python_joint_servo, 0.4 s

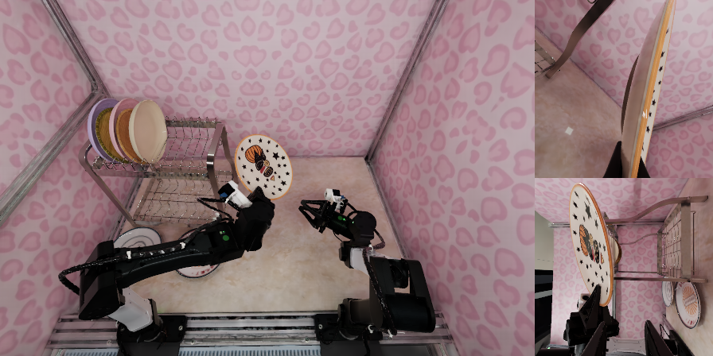R joints -5 79 21 72 -64 104, 303 -176 238, 48 87 9, 1 10 -100, 32. L joints -65 92 73 1 -59 -69, 318 -30 305, 98 -8 -19, 10 -62 78, 7. Camera -122 -60 890, 64 0 -77, -1 -100 -1
right.servo_j([-0.090, 1.378, 0.362, 1.257, -1.123, 1.823])
right.gripper.move(0.032)
left.servo_j([-1.136, 1.613, 1.268, 0.014, -1.024, -1.202])
left.gripper.move(0.007)

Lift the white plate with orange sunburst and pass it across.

right.servo_j([0.091, 1.420, 0.370, 1.011, -1.027, 1.546])
left.servo_j([-1.100, 1.578, 1.487, -0.200, -1.023, -1.030])
left.gripper.move(0.000)
